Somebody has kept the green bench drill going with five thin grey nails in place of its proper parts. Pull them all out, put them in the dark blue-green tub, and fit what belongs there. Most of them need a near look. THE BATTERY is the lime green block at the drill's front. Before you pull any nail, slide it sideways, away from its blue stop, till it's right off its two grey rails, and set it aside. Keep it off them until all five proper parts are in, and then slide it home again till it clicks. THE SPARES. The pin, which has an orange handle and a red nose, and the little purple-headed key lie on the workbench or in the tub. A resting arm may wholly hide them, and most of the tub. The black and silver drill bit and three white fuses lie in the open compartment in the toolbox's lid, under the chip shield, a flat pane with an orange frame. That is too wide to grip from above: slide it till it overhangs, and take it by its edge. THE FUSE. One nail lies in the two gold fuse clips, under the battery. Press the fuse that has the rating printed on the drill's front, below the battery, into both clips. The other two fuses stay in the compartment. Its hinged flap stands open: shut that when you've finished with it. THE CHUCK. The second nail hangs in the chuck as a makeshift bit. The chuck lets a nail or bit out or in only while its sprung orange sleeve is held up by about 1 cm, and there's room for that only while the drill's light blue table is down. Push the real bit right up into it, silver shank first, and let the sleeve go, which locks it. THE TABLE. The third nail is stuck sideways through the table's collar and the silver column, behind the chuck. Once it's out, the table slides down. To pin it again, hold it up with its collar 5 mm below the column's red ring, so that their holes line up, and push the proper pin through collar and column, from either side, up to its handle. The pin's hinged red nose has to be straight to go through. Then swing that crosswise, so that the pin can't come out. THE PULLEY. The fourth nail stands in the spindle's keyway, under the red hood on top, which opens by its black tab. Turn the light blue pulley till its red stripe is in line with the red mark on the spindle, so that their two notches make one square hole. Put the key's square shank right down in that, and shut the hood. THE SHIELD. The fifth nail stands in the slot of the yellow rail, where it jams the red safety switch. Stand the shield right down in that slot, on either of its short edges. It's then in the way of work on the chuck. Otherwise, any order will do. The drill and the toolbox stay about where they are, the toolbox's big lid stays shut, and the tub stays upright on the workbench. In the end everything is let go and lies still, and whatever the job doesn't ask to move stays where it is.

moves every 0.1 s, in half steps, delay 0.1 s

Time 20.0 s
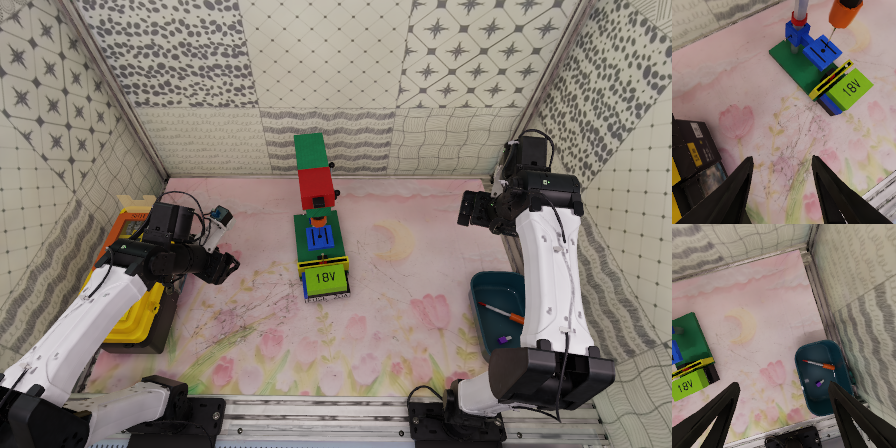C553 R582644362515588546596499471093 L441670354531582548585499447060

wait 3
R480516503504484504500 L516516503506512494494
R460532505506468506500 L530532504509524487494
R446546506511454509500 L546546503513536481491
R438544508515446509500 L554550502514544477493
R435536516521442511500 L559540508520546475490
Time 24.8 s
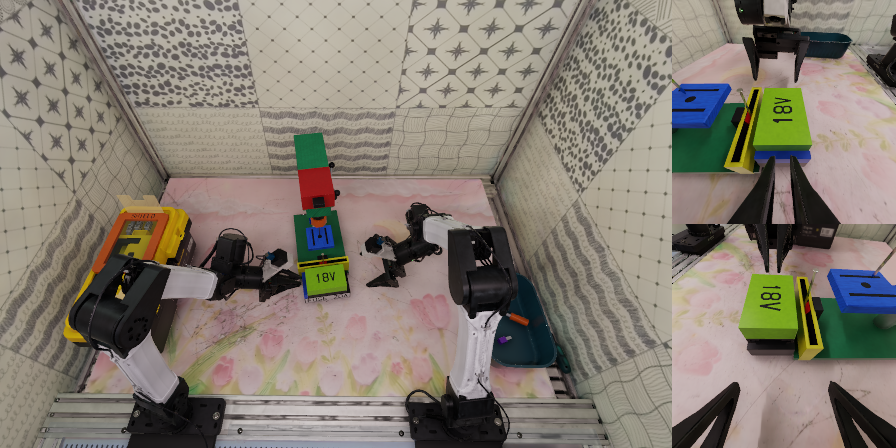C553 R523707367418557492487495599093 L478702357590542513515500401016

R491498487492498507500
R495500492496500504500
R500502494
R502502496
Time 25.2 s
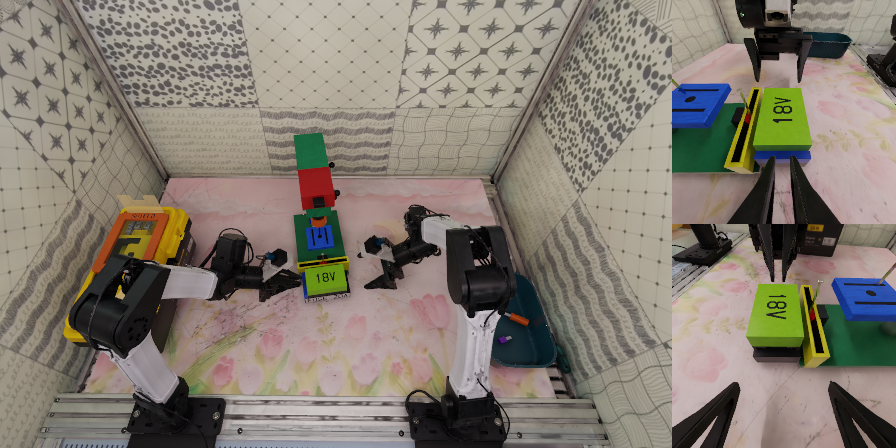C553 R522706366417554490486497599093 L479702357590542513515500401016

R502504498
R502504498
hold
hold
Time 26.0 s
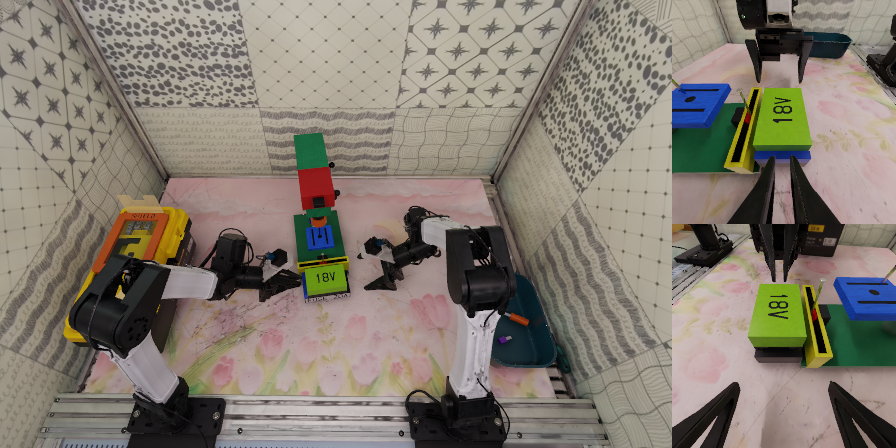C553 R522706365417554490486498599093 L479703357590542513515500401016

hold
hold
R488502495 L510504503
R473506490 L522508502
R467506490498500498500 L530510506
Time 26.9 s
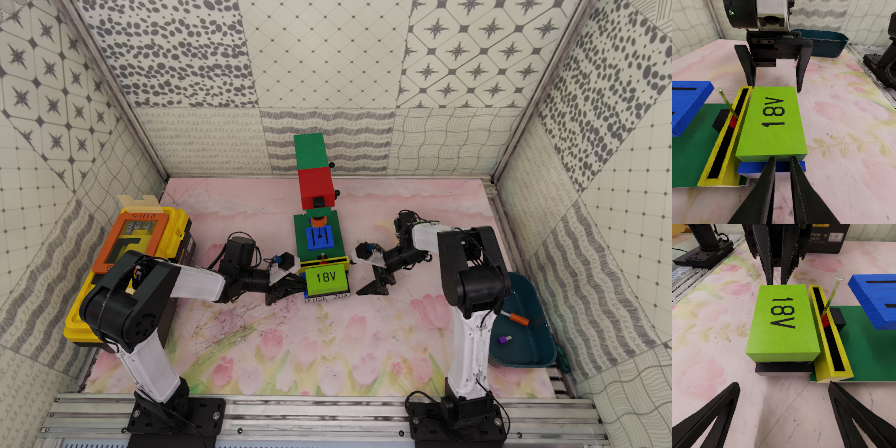C553 R516709363417554488486502599093 L482705355590543510513496401016

R492486507506502500500 L548494521508498499500
R494484506508500501500 L556494520510498499500
R492482505508498501500 L561492518510500501500
R492480505508498501500 L551494515506498504500
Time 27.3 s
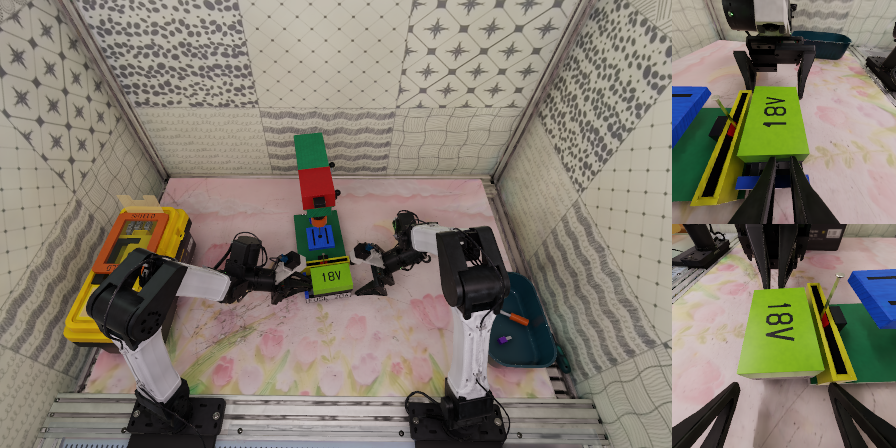C553 R516710363417555489488502599093 L488706355590543510512498401016

R492480503508498501500 L543494517504496504500
R492482503508498501500 L545492517502496506500
R494486502506498502500 L543492517503496508500
R494492500 L539492517503498508500
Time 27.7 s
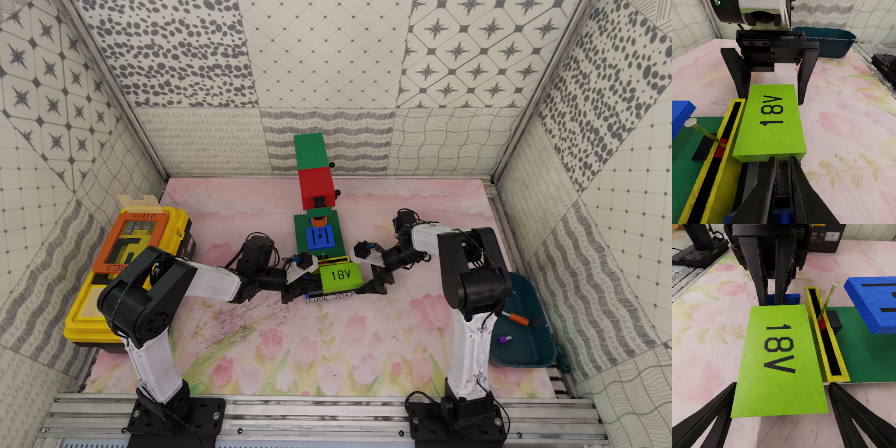C553 R516708364417556490488499599093 L494706356588546511513498401016

R494498498 L533490516502498506500
R494498498 L533488516504498506500
R496498498 L531488516504498506500
R496498498 L531488516504498506500
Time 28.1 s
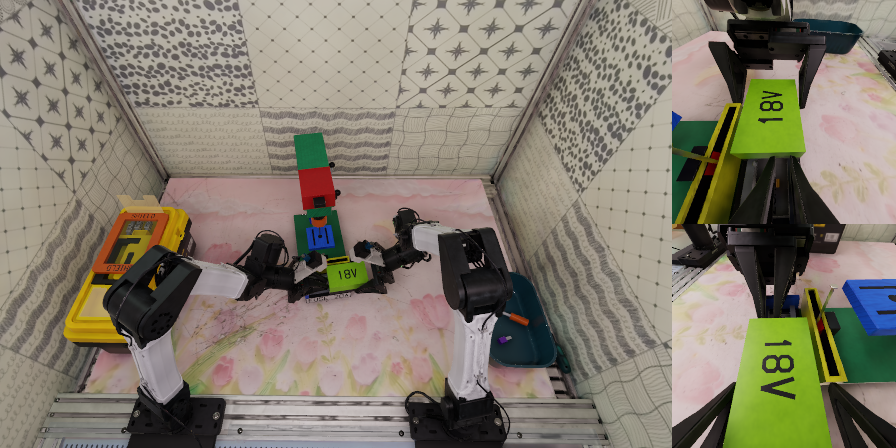C553 R516708364417556490488499599093 L498706356587549510512499401016

R496498498 L519494519502496506500
R496498500 L509496519500494506500
R496498498 L505496516500494504500
R496498500 L503494516
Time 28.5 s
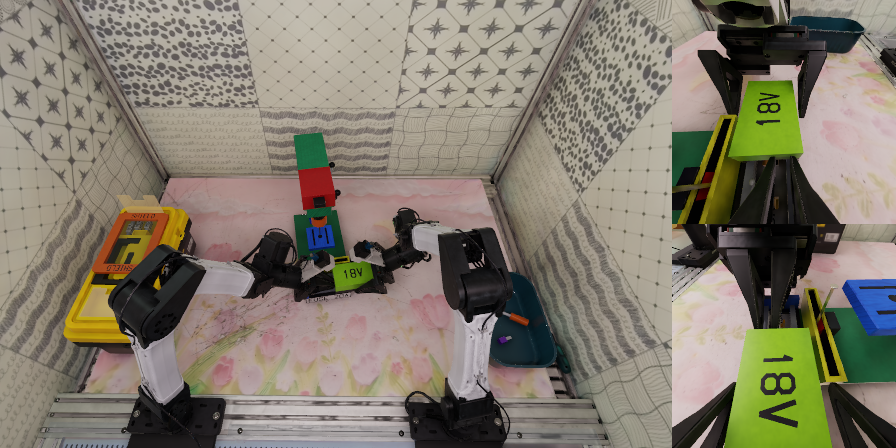C553 R516708364417556490488499599093 L500706357585551510512499401016

R496498500 L503492514
R496498500 L503492516
R496498500 L503490516
R496498500 L503492514
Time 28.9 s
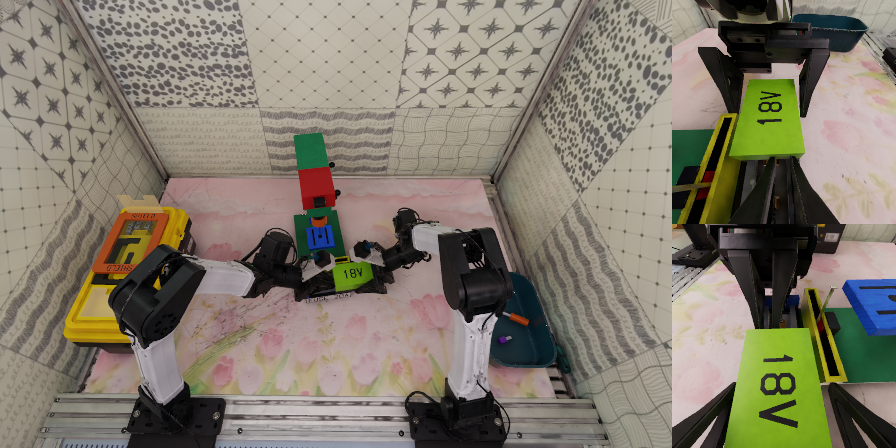C553 R516708364417556490488499599093 L500706357585552511513499401016

R496498500 L503494508
R496498500 L502496504
R496498500
R496498500
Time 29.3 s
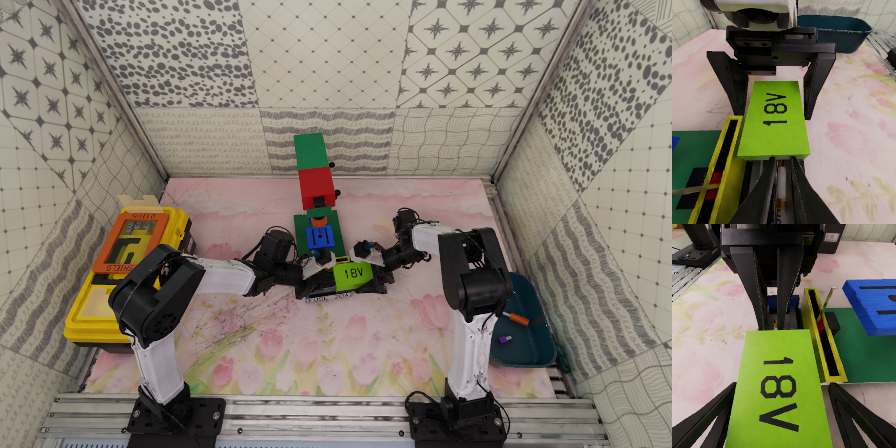C553 R516708364417556490488499599093 L501706358585552512514499401016

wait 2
R506498498500498502495 L484492499
R516500497500500502495 L468484500
R516500493500500502485 L454478497
R515502489496500502488 L443470492
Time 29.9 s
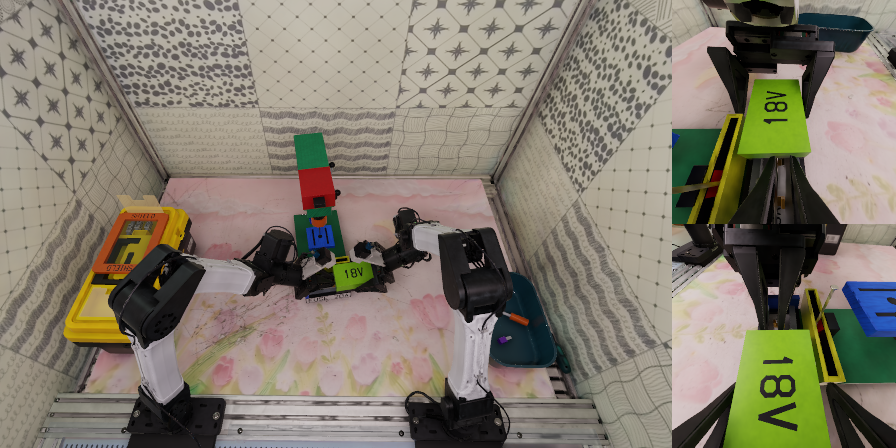C553 R516708364417555491486496599083 L499706359584553512515498401016

R513502489494502500494 L457468487
R513504489492504499488 L463472481502506498500
R513504489490504499488 L466478478500506498500
R513504491492504499493 L460480479
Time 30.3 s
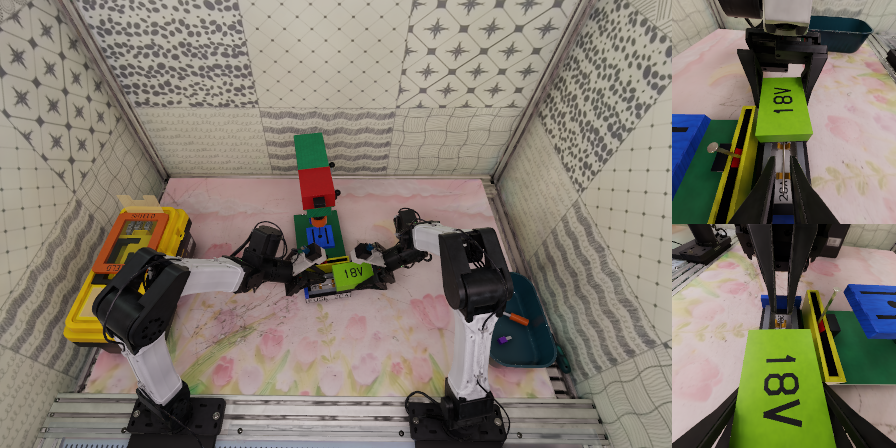C553 R515708363416554489484496599067 L493702359584553513516499401016

R520506499494508496500 L469482482
R522506500494508496460 L473482482
R520506499494506496460 L475484482502506498500
R518506497494506494460 L473482482
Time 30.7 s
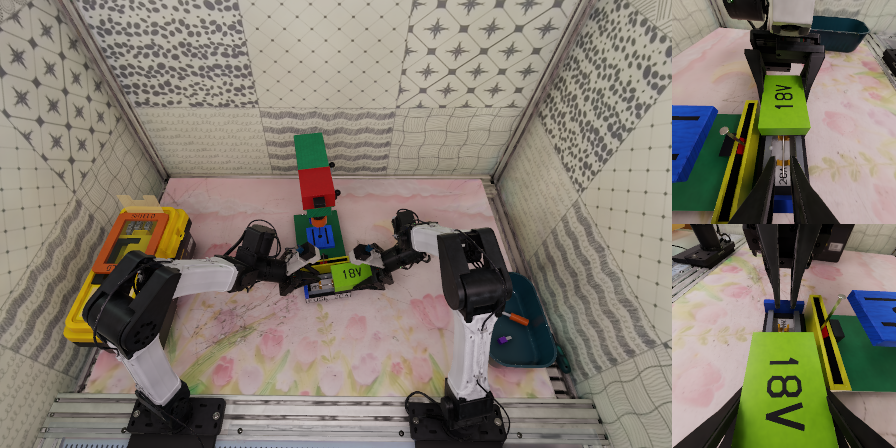C553 R515707363416553489485496599067 L490701359583554513516499401016

R516506497494504494490 L473480484
R510504497496502494490 L473480482
R504504498 L475484482
R504504498 L479488481
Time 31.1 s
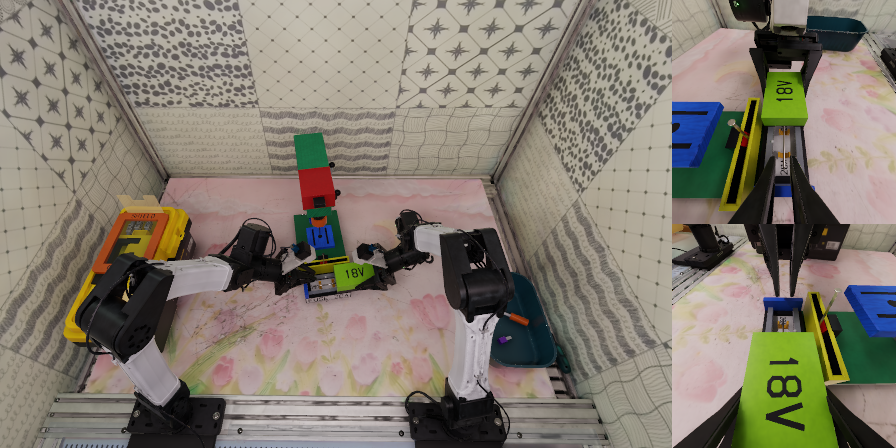C553 R516708363416553490486497599066 L488700358583554513516499401016

R504504498 L485488483
R504504498 L489490483
R502504498 L489488485
R502504498 L489488487
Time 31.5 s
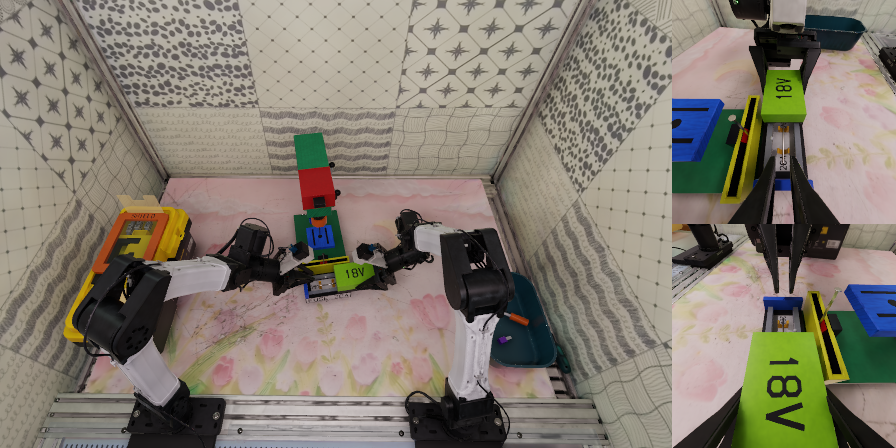C553 R517707363416554490486497599066 L487700358583554513516499401016

R502504498 L489488487
R502506496 L491488489
R500506496 L495492492
R500506498 L500498496
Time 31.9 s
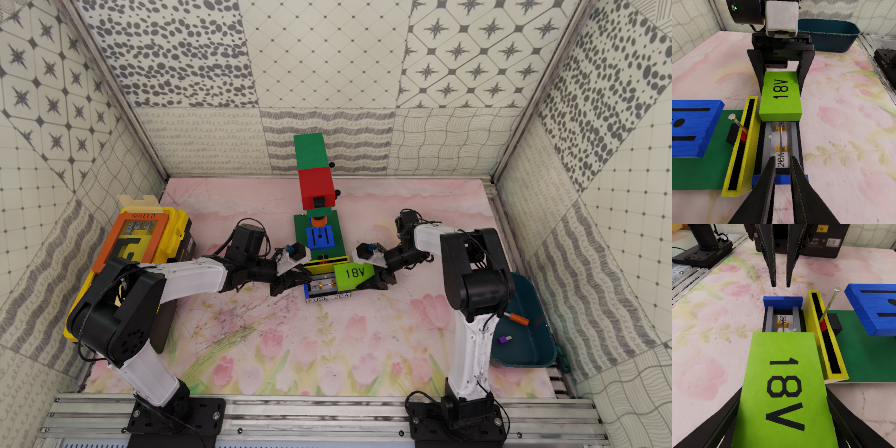C553 R517707363417554490486498599066 L486698357584552512514500401016

R500506498
R502506498
R502506498
R502504498
R502504498
R502504498
R500504498
R500504498
R502504498
R510502501
R518500503
R530500504
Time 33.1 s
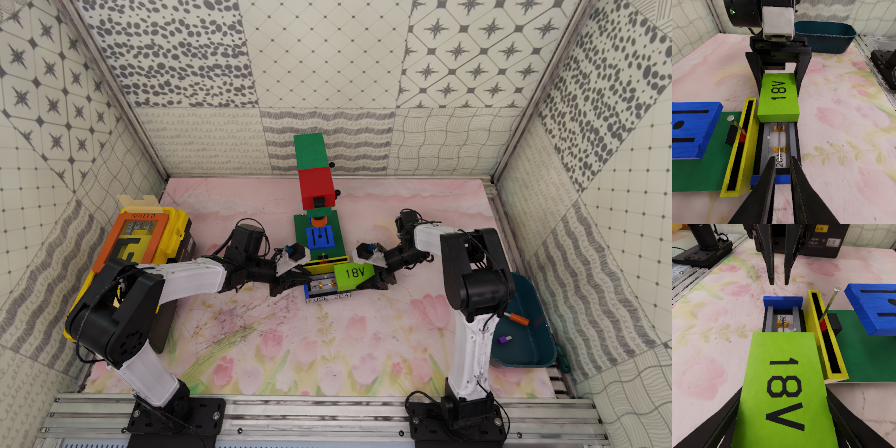C553 R517707363417555490487498599066 L486698356585552512514500401016

R540502505
R542502505
R540502505
R537502511504498506490
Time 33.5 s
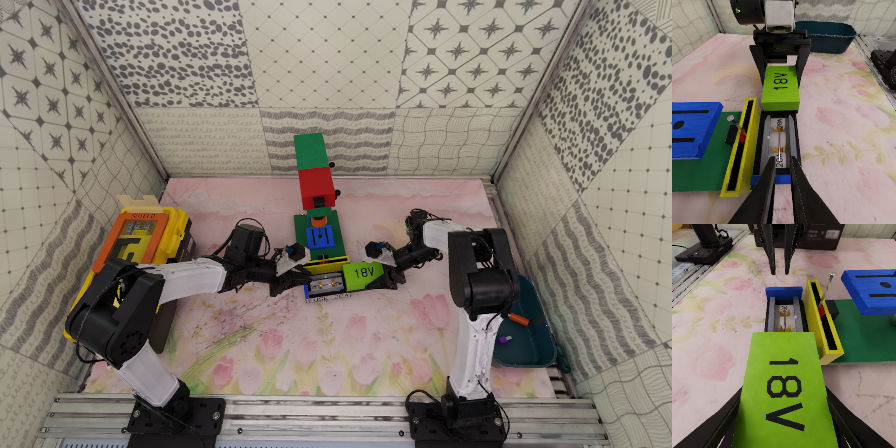C553 R524707362418556489488502599066 L486698356585552512514500401016

R539504519508498505490
R525504520510498505490
R510496525513498509490
R494488526515498511490
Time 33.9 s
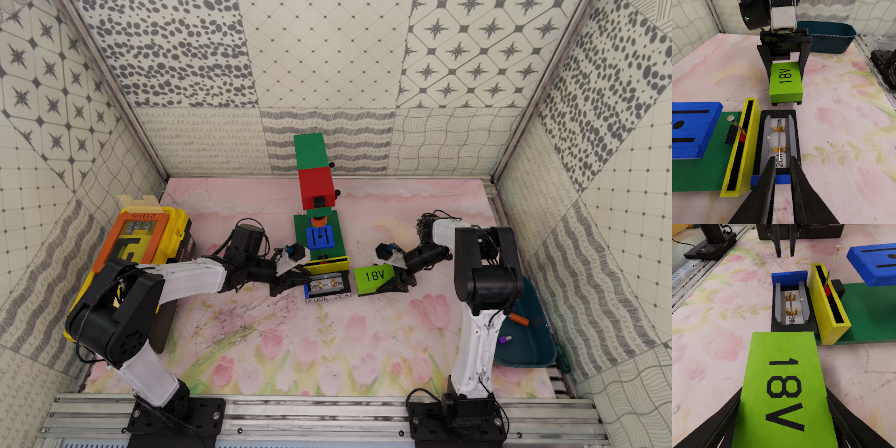C553 R531709361420558487488506599066 L486698356585552512514500401016

R490486529515498511490
R507488518515506511490
R525490508515512511490
R526490502515514511490
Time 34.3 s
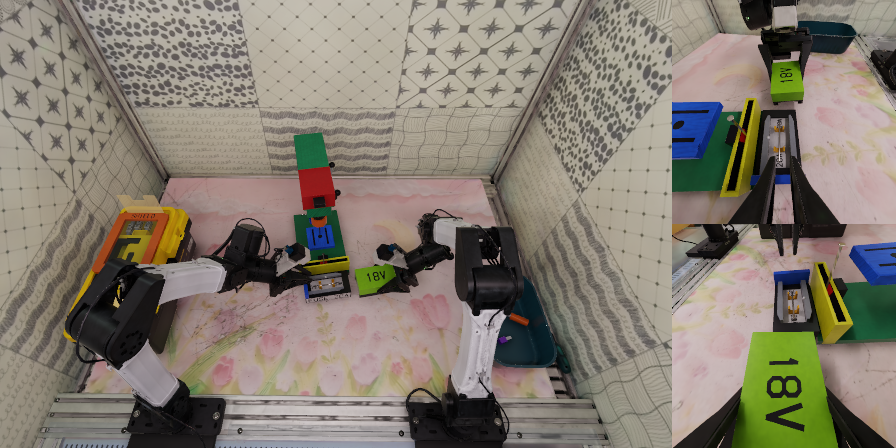C553 R532710360420558487488507599066 L486698356585552512514500401016

R522490504517514511490
R515486515523510510490
R505484520523506510490
R502490524521506511490
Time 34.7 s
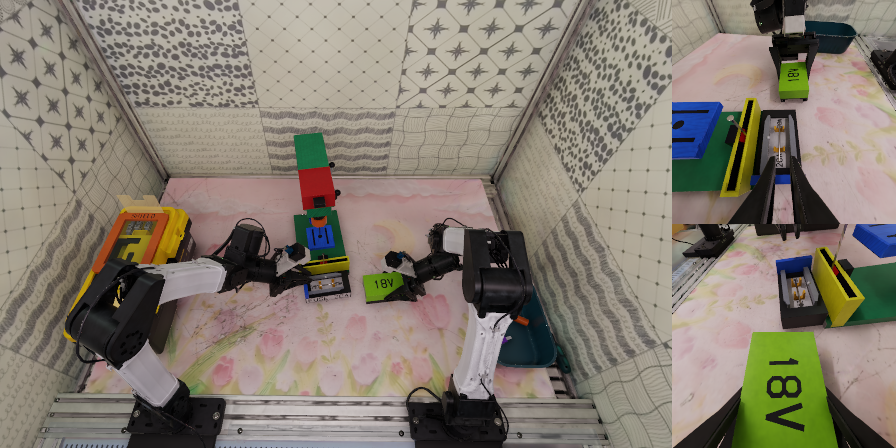C553 R537712356419558490494508599066 L486698356585552511514500401016

R496494526521504511490
R494498524519502511490
R494494524517502511490
R494498522515502511490
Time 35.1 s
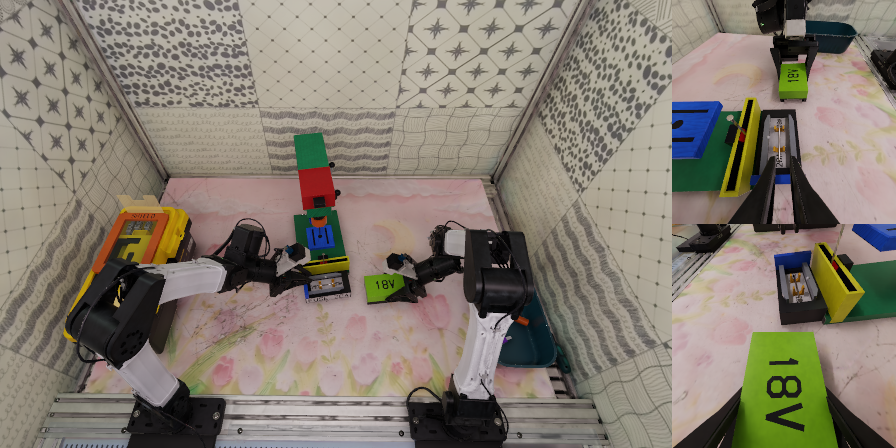C553 R537713357419558492494505600066 L486698356585552511514500401016

R493504521515502511490
R493508521513502511490
R493514519511502511490
R493510519511504511490
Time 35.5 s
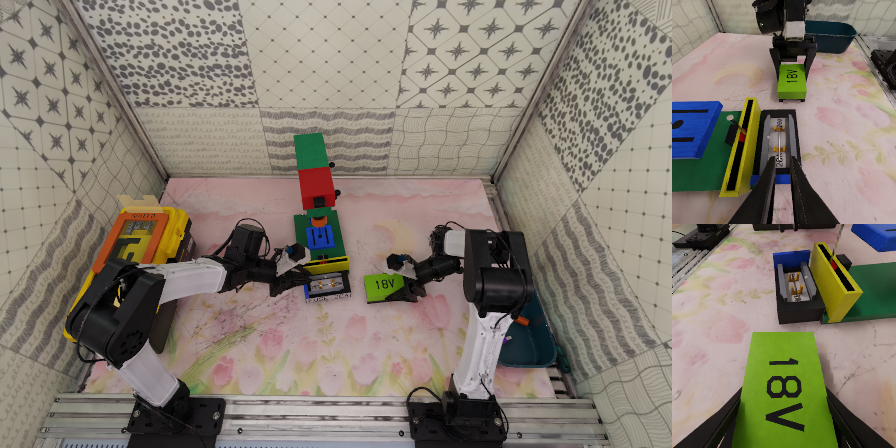C553 R537714358418557493494503600066 L486698356585552511514500401016

R495508516511504507490
R497508514510502505490
R499506514508502505490
R499506514508502505490
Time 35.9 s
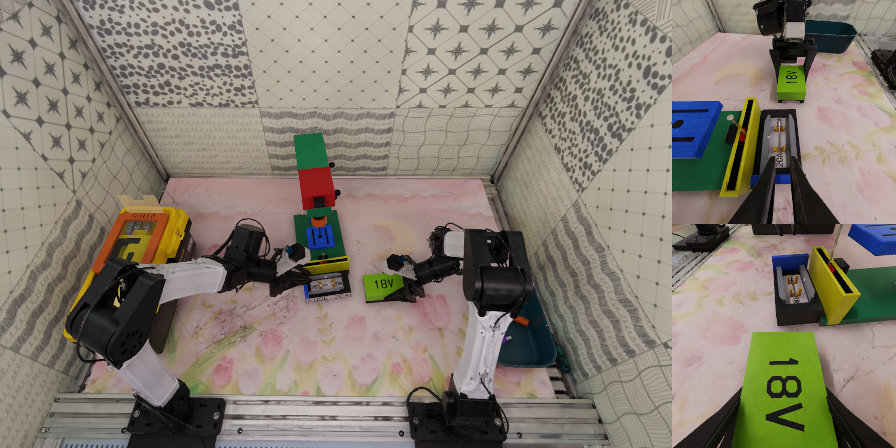C553 R536714358417556494494502600066 L486698356585552512514500401016

R499506514508502503490
R499506512506502504490
R501504510504502504490
R500504506
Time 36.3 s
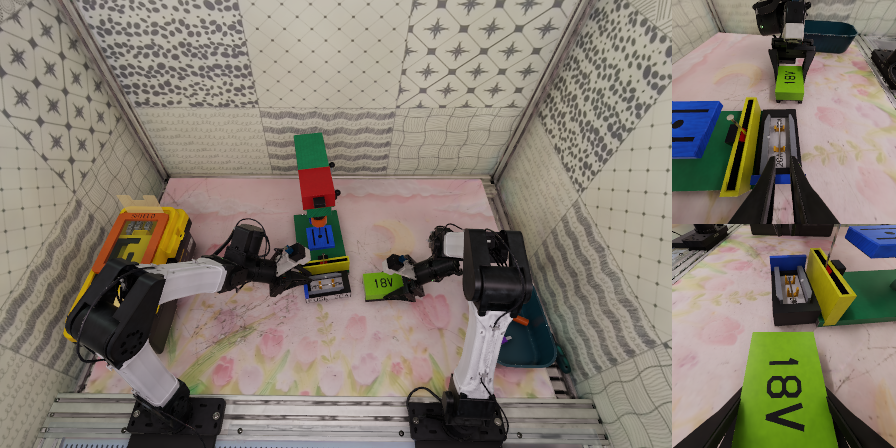C553 R536715359416555496495499600066 L486698356585552512514500401016

R500504502
R500502500
hold
R500502496
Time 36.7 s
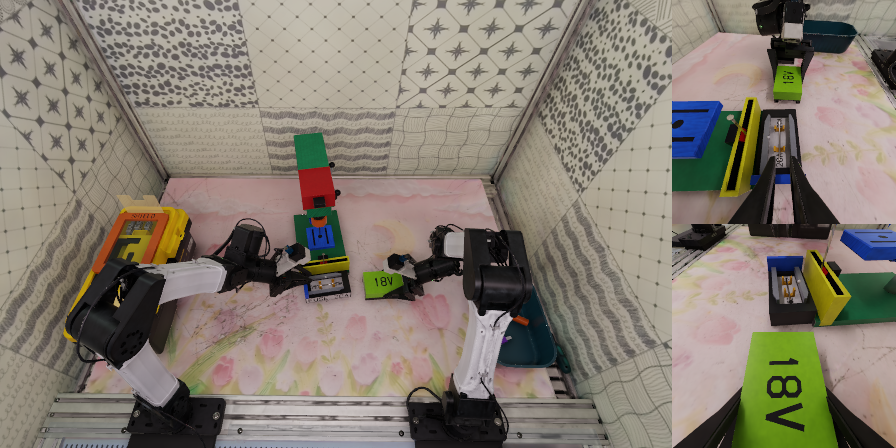C553 R536715360416554497495498600066 L486698356585552512514500401016

R500502496
hold
R500502496
R500502496
R500502496
R500502496
R502502498500500500523 L488500529512500499500
R502502500500500500523 L478500556522500500500
R502500500500500500520 L473496576532500500500
R503492508 L478486586540504499500
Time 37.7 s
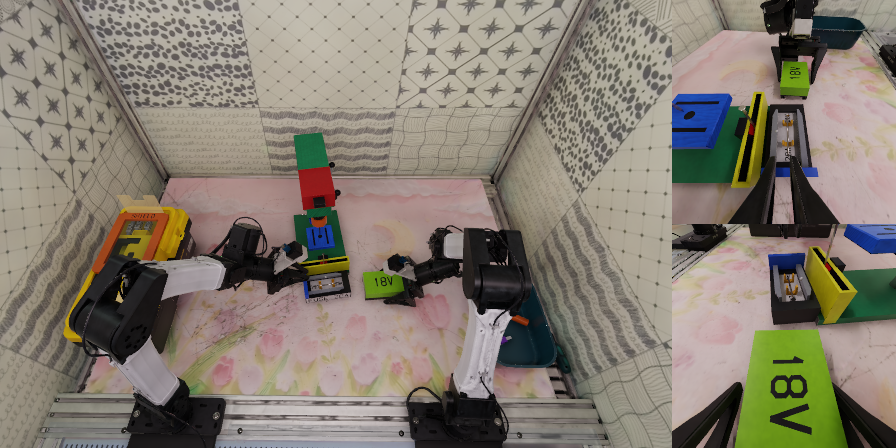C553 R536717359416554496495501600088 L482700363583553516517504401016

R503486510506500500500 L482482587546508499500
R503486510506500500500 L484482583544510499500
R501486510506500500500 L486482583544510499500
R501486510506500500500 L488480581544510497500
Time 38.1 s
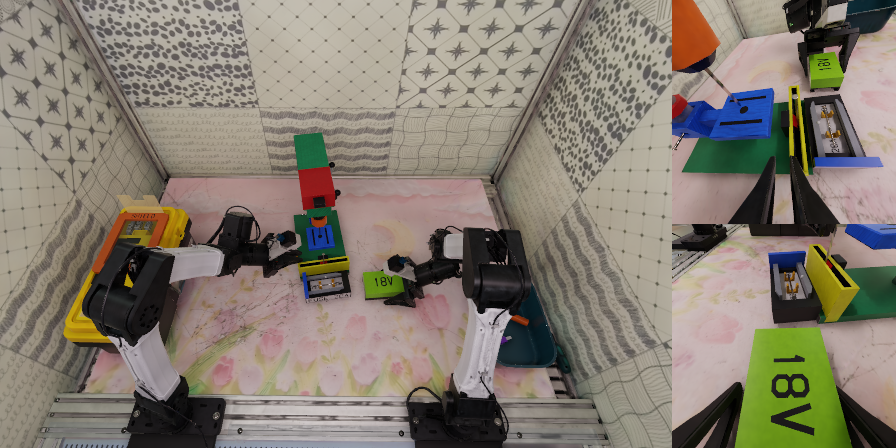C553 R536717359416554496496501600088 L477701377582550526517523404016

R501486510506500500500 L491480579544512497500
R511468509506500500500 L494480581544512497500
R521450511506500500500 L494478583546512497500
R525438510506500500500 L496478580544510497500
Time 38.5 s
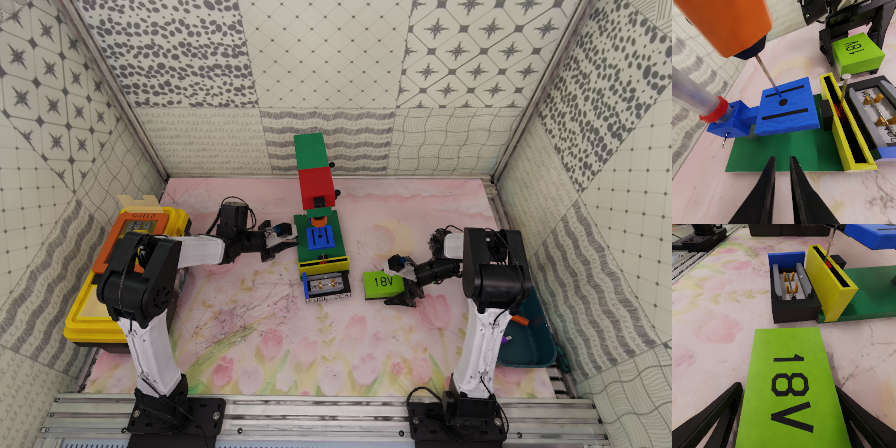C553 R537715359416554496496501600088 L475701391583545534515540410016

R513440507506504500500 L494478581544510497500
R496448500504508502500 L494478583546510497500
R488456497502510502500 L494478581544510497500
R478470498500516504493 L497480550532510498500
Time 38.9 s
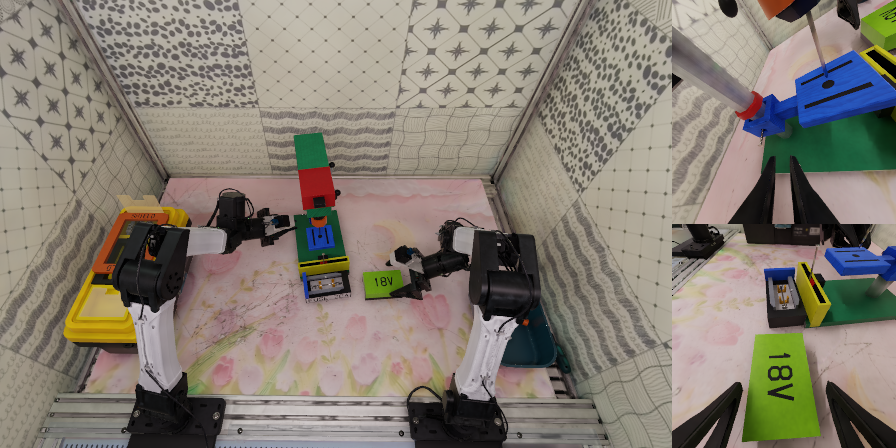C553 R540707361416555501500498600088 L472701405583538541514557419016

R470478504502520504493 L504480522520510499500
R461482511504522506491 L508480501512510497500
R455480519507524508495 L510482497510508497500
R456478525509528509493 L510486497508508497500
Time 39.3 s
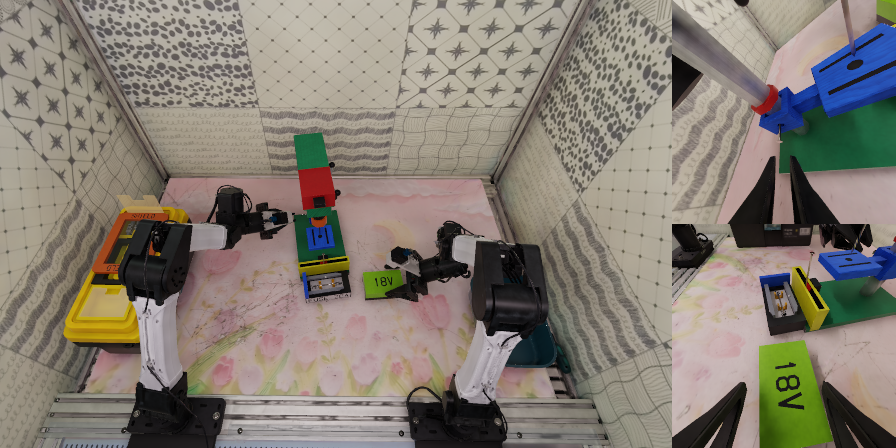C553 R536706359417555508510500599077 L471700408583536542513562423016

R454476527511530509495 L510486497506506498500
R450472532511532511492 L508488497504506498500
R448470538513534509494 L506492500
R443468542515542509489 L506494500
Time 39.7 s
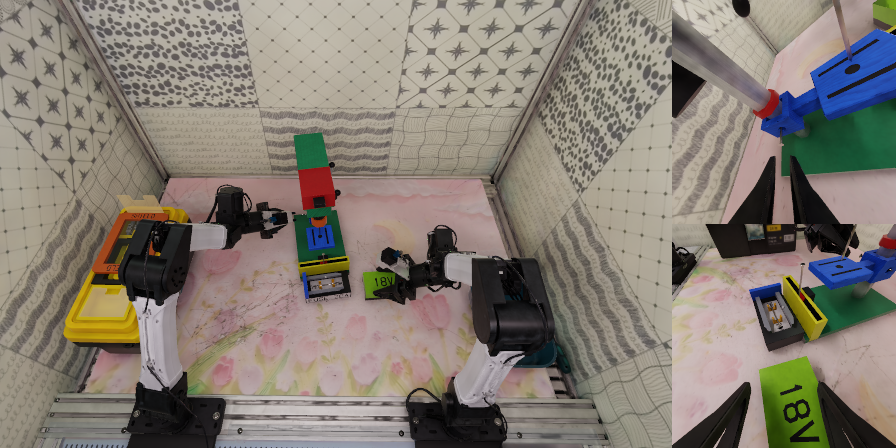C553 R528705358417553519524503597067 L472699408585534541511564424016

R439464544517548509492
R433458549517554511488
R434450557519558511492
R436446561521562513488
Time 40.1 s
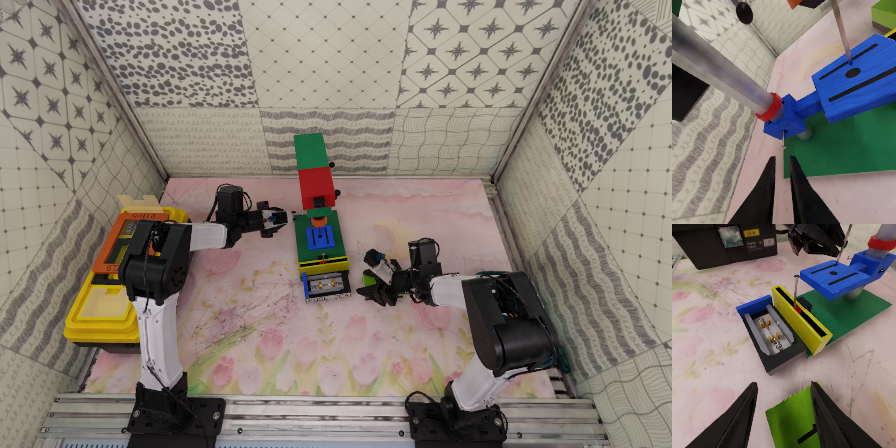C553 R517705358423554534542503591052 L472698408585533541511564424016

R438442558521566515492
R462446553521552515495
R468444552521550515491
R473446548521548515492
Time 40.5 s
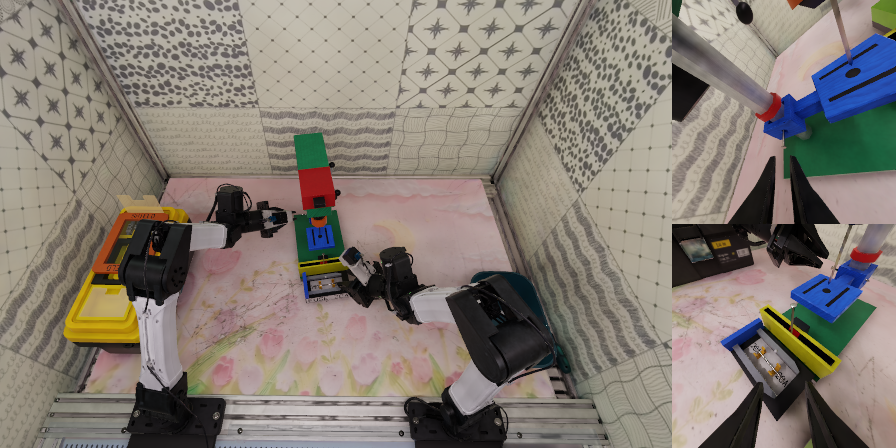C553 R508703361432552552561501579040 L472698408585533541511564424016

R469450542521546513500
R472454532519532513500
R482458535517530511492
R482460535517528511492
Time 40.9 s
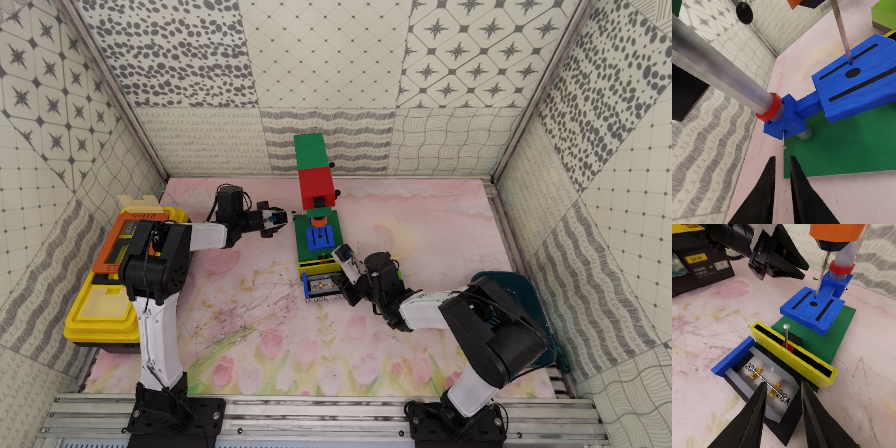C553 R504701362440550562572500569033 L472698408585533541511564424016

R478458532517526511495
R470456528517522513500
R472456530517520513500
R474456532517520513500
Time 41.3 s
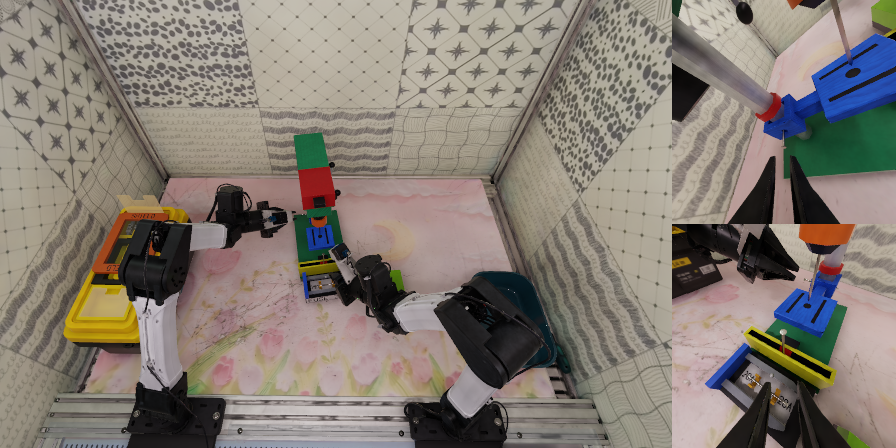C553 R501701363447550568578500562029 L472698408585533541511564424016

R474456530517520513500
R478458526517516513500
R484460523517512513500
R488462523517508511500
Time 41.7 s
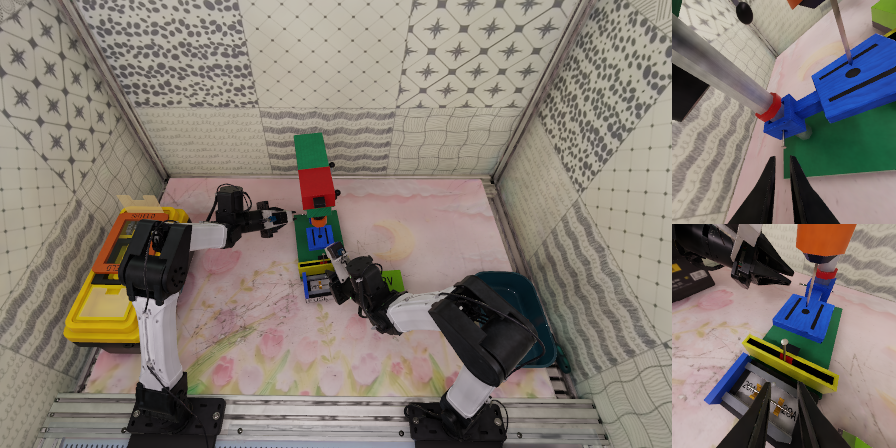C553 R500700364451549572582499557029 L472698408585533541511564424016

R485462521517506511500
R485462519515504511500
R483462519515502511500
R483464517515502511500
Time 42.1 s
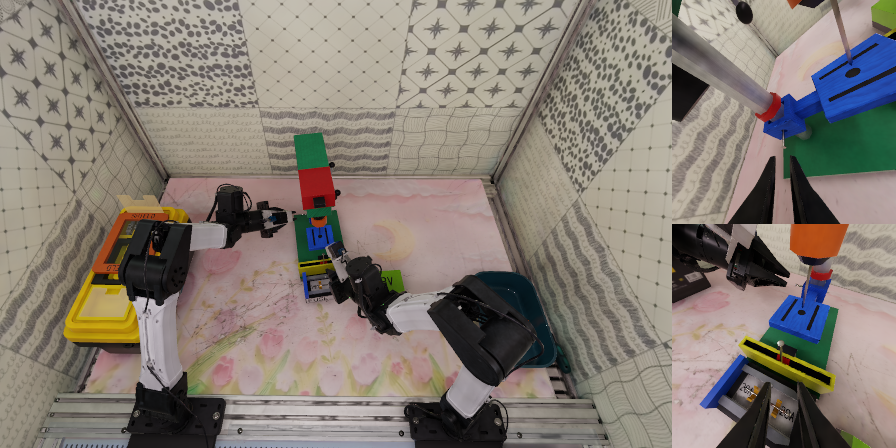C553 R500700365452548573583499556029 L472698408585533541511564424016

R487468515513502509500
R491478509509500507500
R496484506504500506500
R498492502
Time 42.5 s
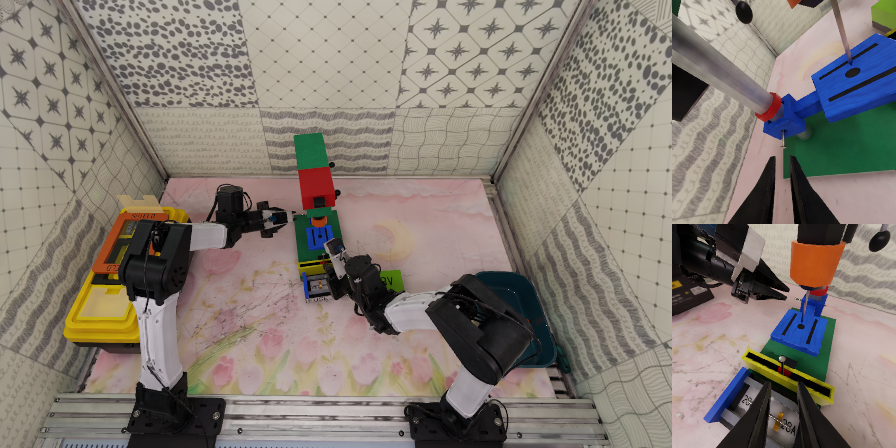C553 R498696367450542576584499555029 L472698408585533541511564424016

hold
hold
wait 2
R495508510
R491514519
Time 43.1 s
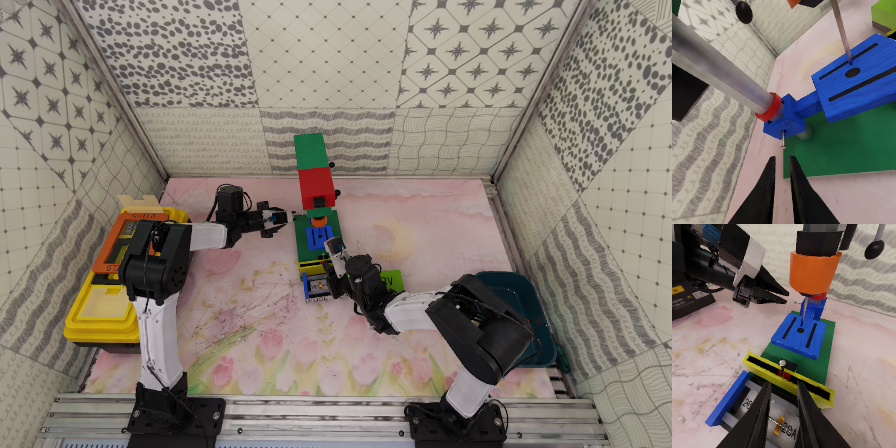C553 R498696367450541576584500555029 L472698408585533541511564424016

R489514519
R491514517
R493508515
R493506513
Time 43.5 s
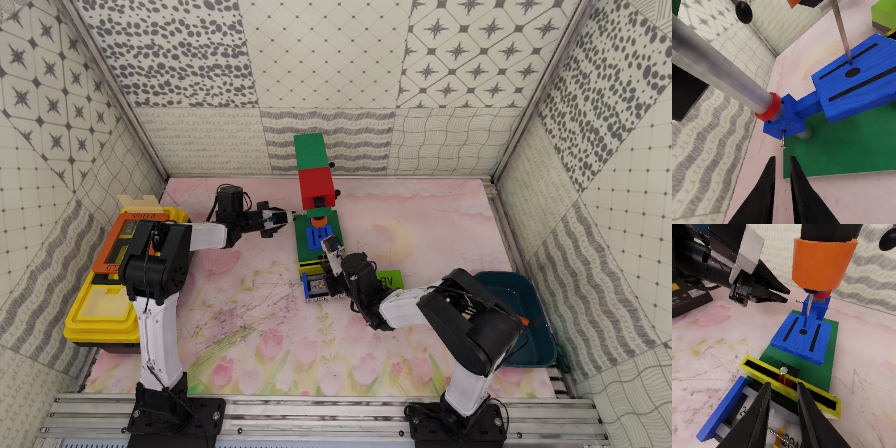C553 R496698370450542576584500555029 L472698408585533541511564424016

R493506513
R495508512
R495508512
R495508512
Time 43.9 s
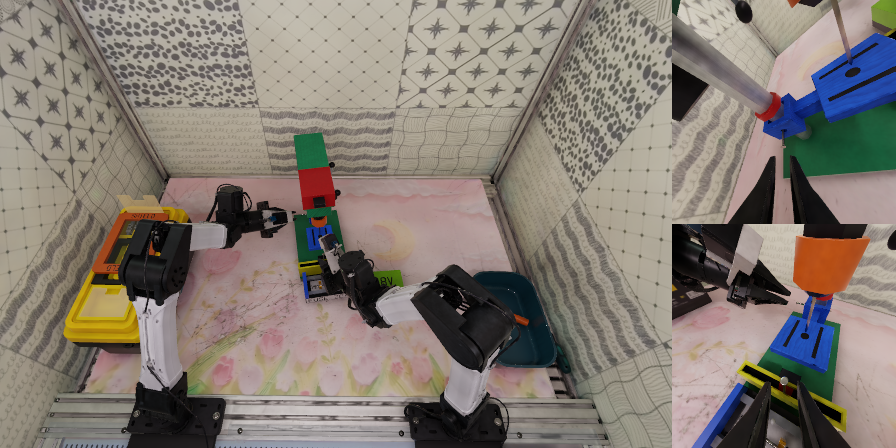C553 R494698372450542576584500555029 L472698408585533541511564424016

R495508512
R495508512
R499506508
R500506504
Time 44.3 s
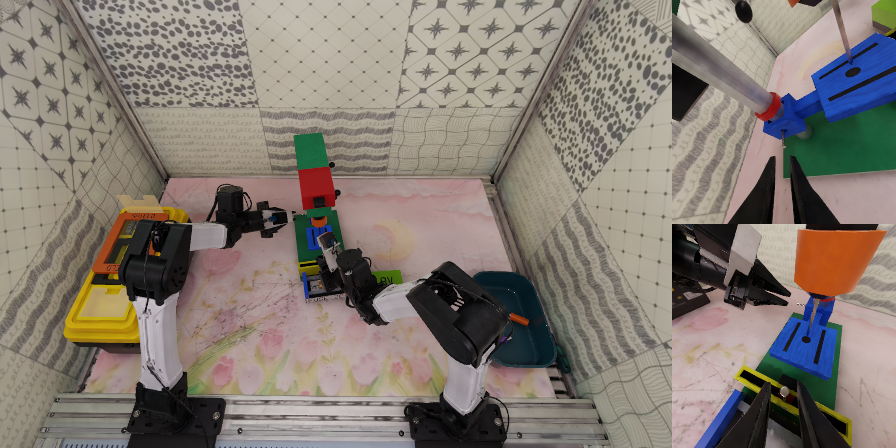C553 R493699373450542576584500555029 L472698408585533541511564424016

R502504502
R502504502
R502504502
R502504502
R502504502500498498472
R502504500500498498472
